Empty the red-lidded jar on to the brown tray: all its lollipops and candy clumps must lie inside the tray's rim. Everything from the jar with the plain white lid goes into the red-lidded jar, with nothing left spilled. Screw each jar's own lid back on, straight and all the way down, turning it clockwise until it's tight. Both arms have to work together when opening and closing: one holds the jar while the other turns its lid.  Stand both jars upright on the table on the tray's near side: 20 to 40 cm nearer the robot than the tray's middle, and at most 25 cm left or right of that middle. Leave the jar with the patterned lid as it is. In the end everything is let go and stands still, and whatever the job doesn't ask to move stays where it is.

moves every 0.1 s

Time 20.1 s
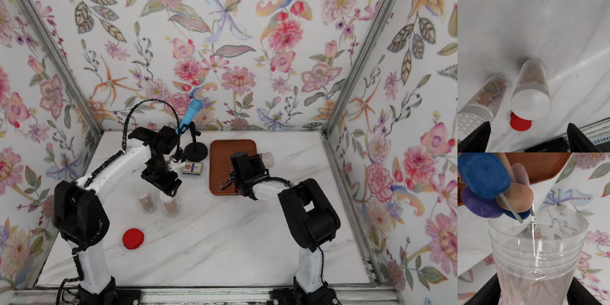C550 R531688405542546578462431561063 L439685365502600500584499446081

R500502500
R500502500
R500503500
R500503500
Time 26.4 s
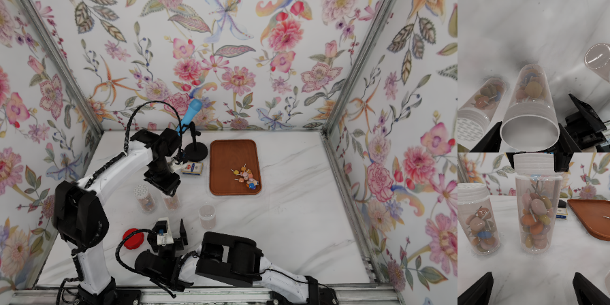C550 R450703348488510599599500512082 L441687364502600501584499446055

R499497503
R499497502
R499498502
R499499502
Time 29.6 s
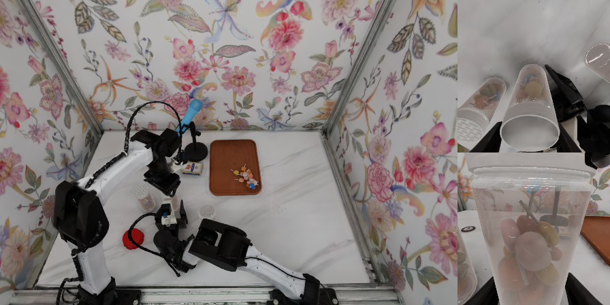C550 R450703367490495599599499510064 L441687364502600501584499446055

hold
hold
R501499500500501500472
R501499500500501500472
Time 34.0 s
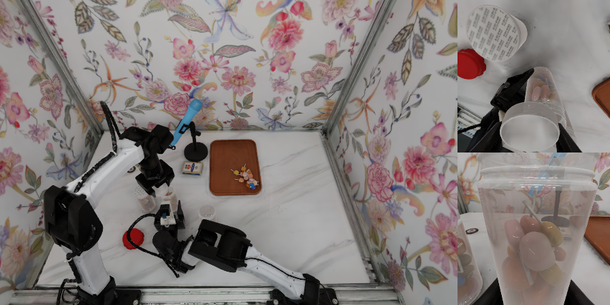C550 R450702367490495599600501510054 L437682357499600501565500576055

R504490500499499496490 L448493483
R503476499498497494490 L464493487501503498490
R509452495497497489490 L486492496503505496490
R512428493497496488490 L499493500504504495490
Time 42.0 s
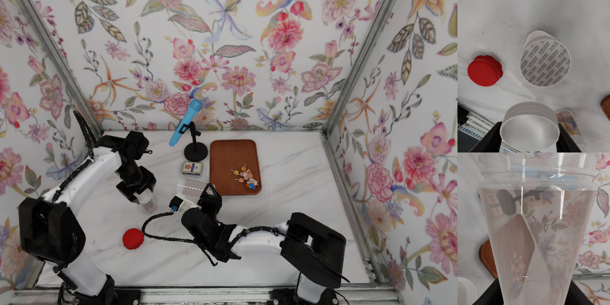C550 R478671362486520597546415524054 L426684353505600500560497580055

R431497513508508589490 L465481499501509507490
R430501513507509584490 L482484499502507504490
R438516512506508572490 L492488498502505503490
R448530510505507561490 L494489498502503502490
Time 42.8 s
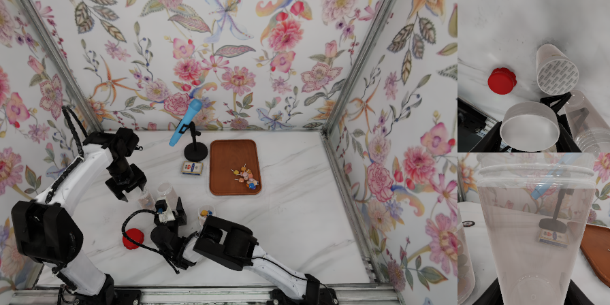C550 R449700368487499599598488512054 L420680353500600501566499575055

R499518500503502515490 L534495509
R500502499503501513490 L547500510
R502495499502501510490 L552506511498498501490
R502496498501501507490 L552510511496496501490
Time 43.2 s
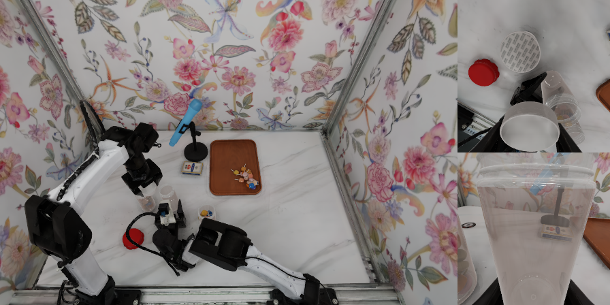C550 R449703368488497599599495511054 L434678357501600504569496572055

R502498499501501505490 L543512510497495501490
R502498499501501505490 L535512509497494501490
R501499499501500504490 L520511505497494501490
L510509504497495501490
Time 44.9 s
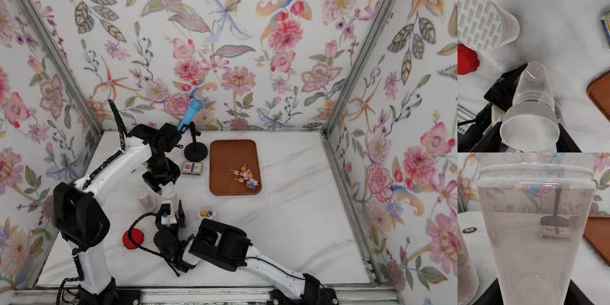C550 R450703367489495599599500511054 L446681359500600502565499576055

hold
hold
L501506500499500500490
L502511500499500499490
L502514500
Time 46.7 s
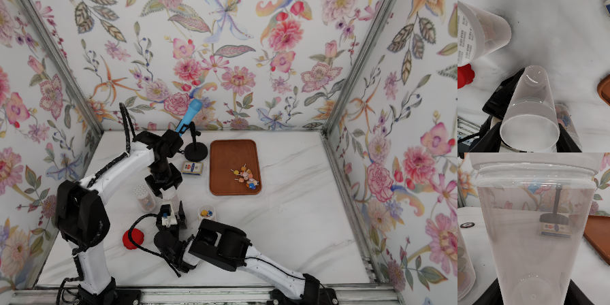C550 R450705367489496599599497511054 L445688360500600501576499564055

R498494501 L500500499499525499490
R498494501 L500500499499542499490
R498494500 L500499499499559499490
R498494500 L500499499499572499490
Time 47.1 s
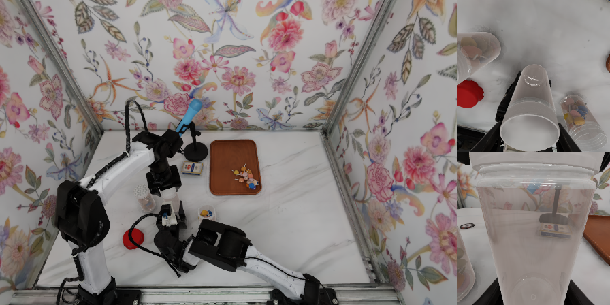C550 R450705367490496599599498510054 L444688360501600501595499530055

R498495500 L500499500499579500490
R498495501 L500499500499583500490
R498496501 L500499500498584500490
R498496500 L500500500498562500490
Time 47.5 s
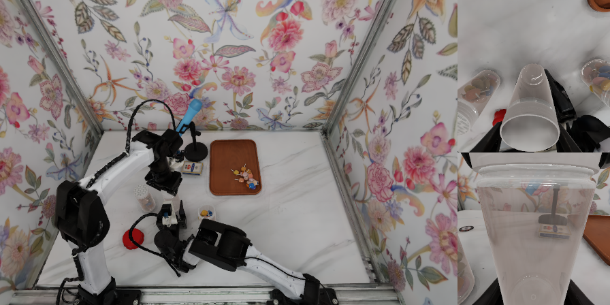C550 R451704367491495599600500509054 L442687364502600501591498458055

R497497500 L500501500498540501490
R498499499 L500502499498522500490
R498499499 L500502499497513500490
R497499499 L500500500500500500490
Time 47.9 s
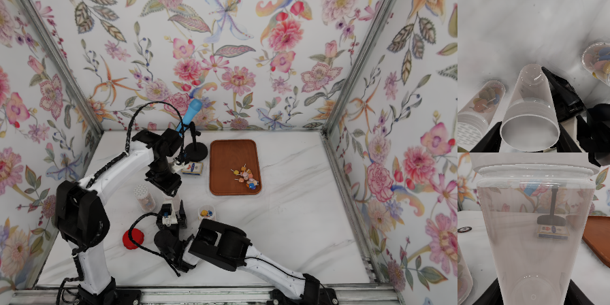C550 R451704367492495600600499508054 L442687365503600501582498443055

R496499499
R496499499
R496499499
R497499499
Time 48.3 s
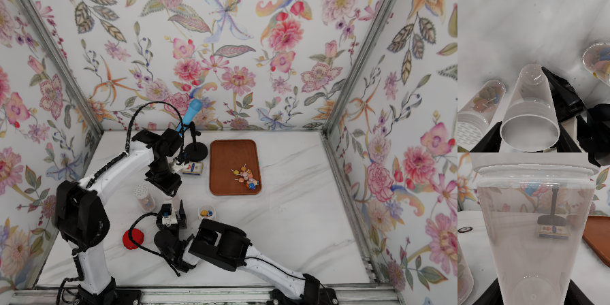C550 R451704367491495599600499509054 L442687365502600501582498443055

R497499499
R498500499
R498500499
R498500499499499499524
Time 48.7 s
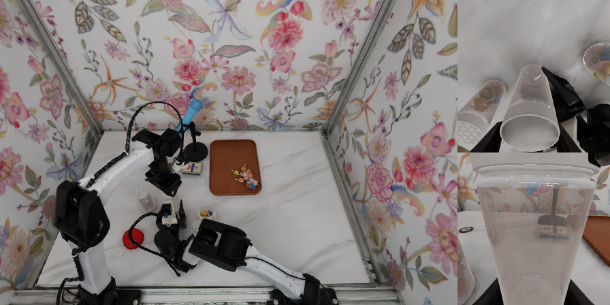C550 R451704367490495599600500510056 L442687365502600501582499443055

R498500500499499499524
R500500500499500499518
R507509500499504497500
R510517500498505495500
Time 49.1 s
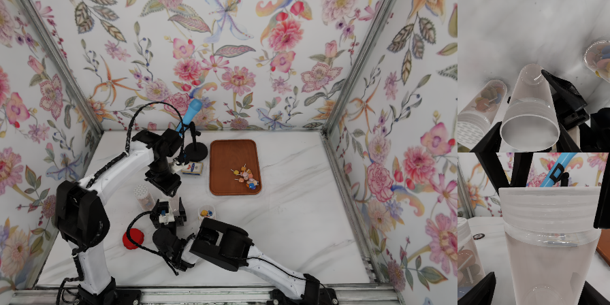C550 R448699367486493599599503514076 L441687365501600501581499442055

R510518500498505495500
R511517487495504495500
R512516473492503495500
R520514451489502496500
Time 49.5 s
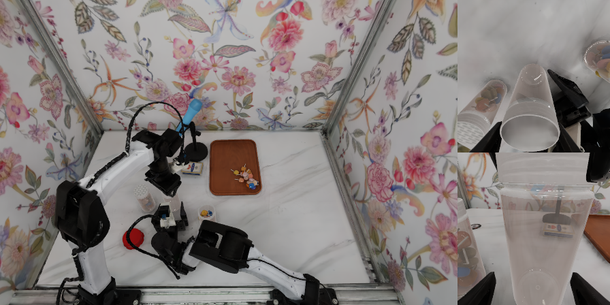C550 R449704363487499599599498513076 L441687365501600501581499442055

R526503437488502499500
R540497436490504502500 L509504494
R553500442491505502500 L516509488
R572510461494507500508 L523513483
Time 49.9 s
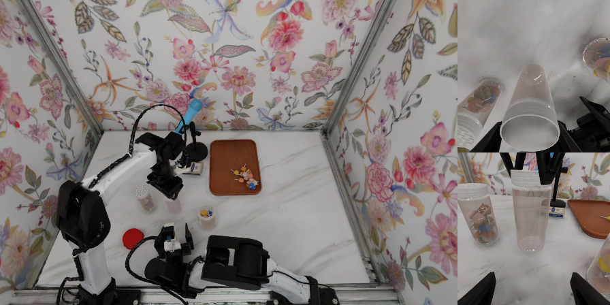C550 R458703341483511598598501518078 L444690362500600498582499442055

R584515476496507499508 L525511483
R578513492499507499509 L517509491503499498490
R564506499501506501505 L509509498503498497490
R536498502502505504500 L503505503504498497490
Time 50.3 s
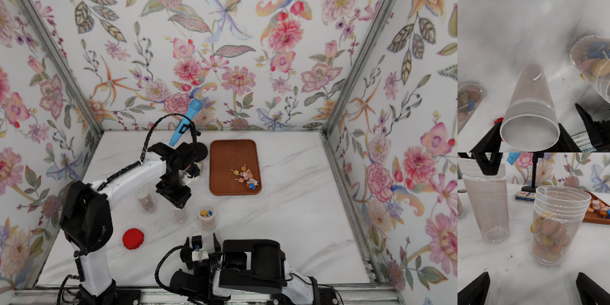C550 R480708336486516598599496515088 L449695357499600498581499441055

R518494503503504505500 L501504503503499497490
R508492504503504506500 L501503503503499498490
R507493504503504504500 L502503504
R509494504502504502500 L502503504502499498522
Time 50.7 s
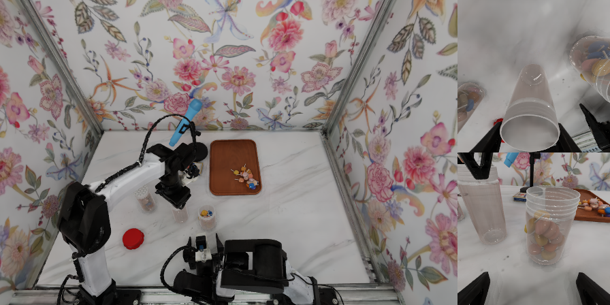C550 R481708336485515598599500515088 L449695357500600499581499442058

R510495504502504501500 L502503504502500498522
R509496503502504501500 L501502504502500499516
R507497502502503500500 L501499503
R503499501 L500499502
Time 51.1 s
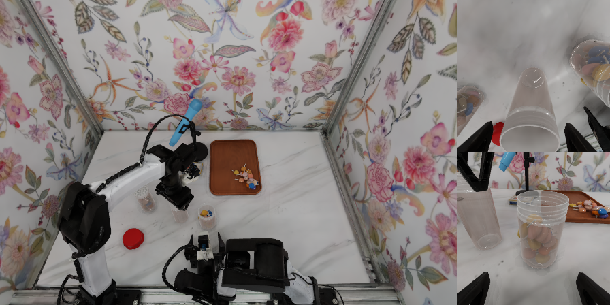C550 R483706336488513598599501512088 L450696358501600500581499442076

hold
L499489500
L499479500
L488476493500488500500
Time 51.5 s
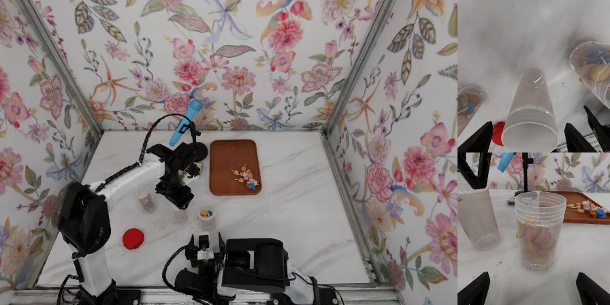C550 R483706336489513599599501511088 L450694358502600501582499442076

L477476486500477500500
L455483471499458500500
L438485461499443500500
L429492457499433500500
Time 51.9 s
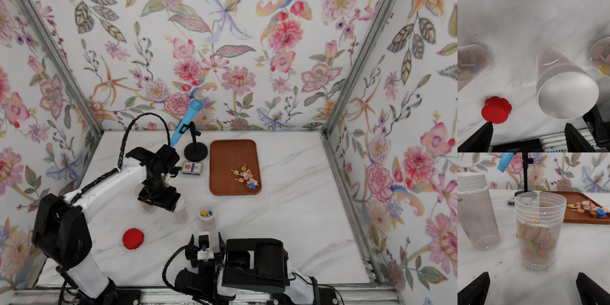C550 R483706336489513599599501511088 L436691348501600500598499479076

L429498460501429500500
L434515464500433500506
L439527468501438500506
L457534480502456500510
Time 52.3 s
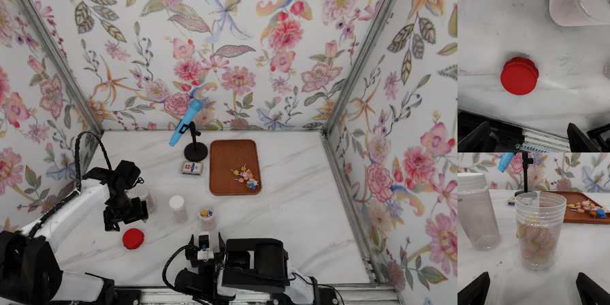C550 R483706336489513599599501511088 L415697331500600498589501545084

L472535492503471500507
L488521503504486500500
L496508508505493500500
L498499509505497500500
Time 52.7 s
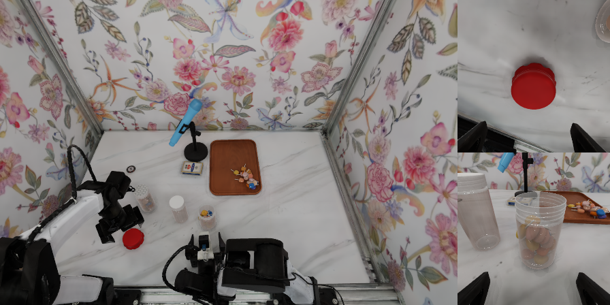C550 R483706336489513599599501511088 L412704330501600499580500560089

L498498505503498501500
L498498502
L498498500
L498498500
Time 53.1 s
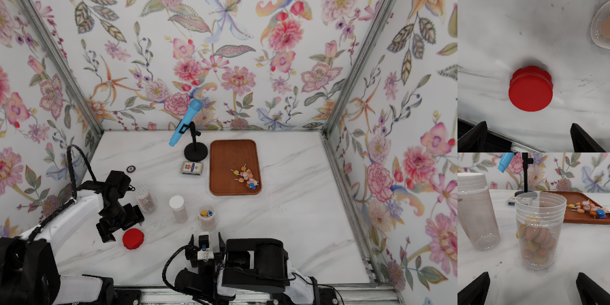C550 R483706336489513599599501511088 L412704331501600501579499561089

L498498500
L498498500
L498499500
L498499500
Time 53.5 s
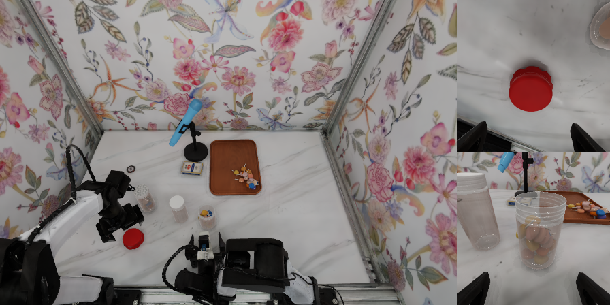C550 R483706336489513599599501511088 L412704331500600502579499561089

hold
hold
hold
hold
R500502514502502500500 L500511499
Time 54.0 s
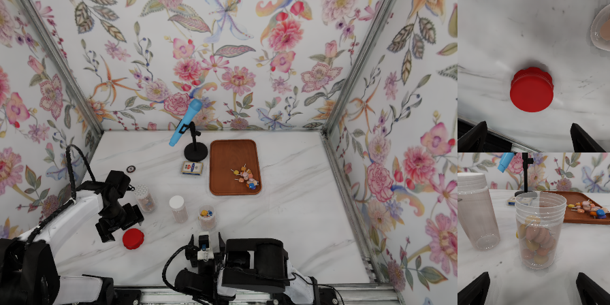C550 R483706337489512599599501511088 L411704331500600502579499561089

R501504527505504500500 L500521499
R501506538507505500500 L501531499
R498503541508505501500 L501536502
R492495532506501504500 L501532505
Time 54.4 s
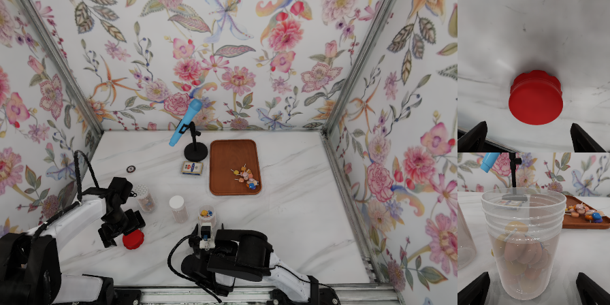C550 R486710348498507600600499502088 L411712329499600499579501561089

R490492523504498503500 L502526507
R492493512502496501500 L502517508
R492495506501496501500 L502512507
R493498502500496501492 L501509504501500499495
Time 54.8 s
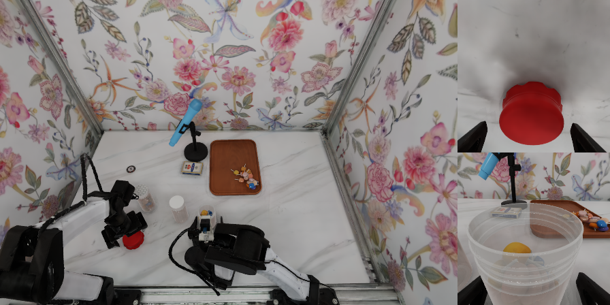C550 R485708353498504600600500502087 L411716330500600502579499561088

R494500501500497501492 L501507502500500499495
R495501500500498501495 L501506500
R496501500 L501506499
R496501500 L501506498
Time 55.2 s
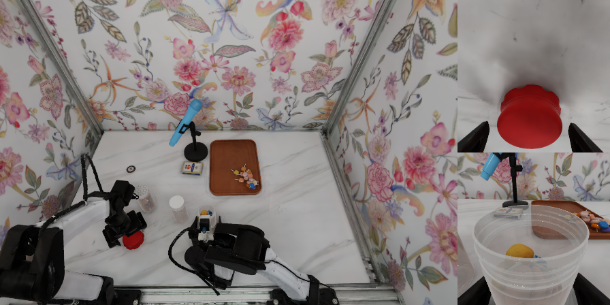C550 R484708353497504600600500503081 L411717331500600502579499561084

R497501500 L501505498
R497501500500498500491 L501503499499501500495
R498501500500498500491 L502501500500501500495
R498501500500499500495
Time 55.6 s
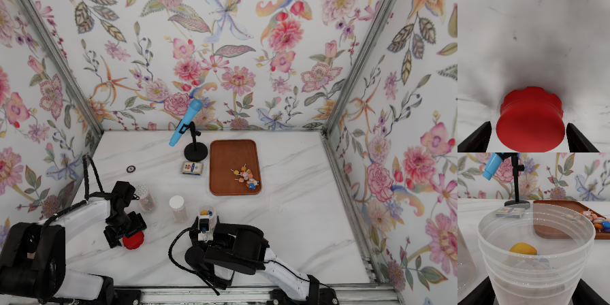C550 R484708353496504600600500504072 L411718331500600501579499561080

hold
hold
hold
R500500500500500500474 L500500500500500500476
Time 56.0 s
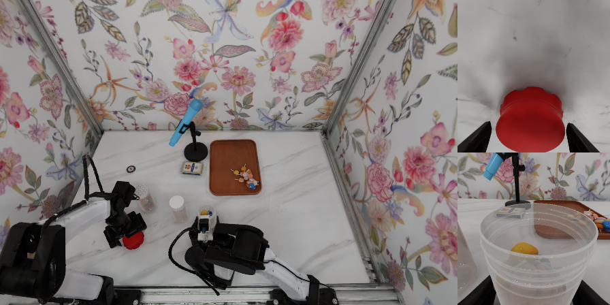C550 R484708353496504600600500504068 L411718331500600501579499561074

R500500500500500500474 L500500500500500500476
R500500500500500500483 L500500500500500500487
R501500500500500500483 L500500500500500500488
R501500500500500500483 L500500500500500500488
L500495500
L500491500
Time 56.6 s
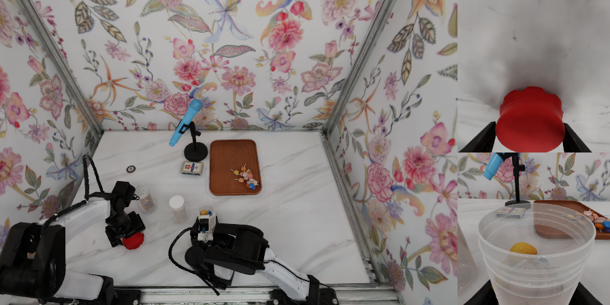C550 R483708353496504600600500504064 L411718330500600501579499561069

L504477501500501500490
L508462503500503500490
L515439507501505499490
L520424507501506499490
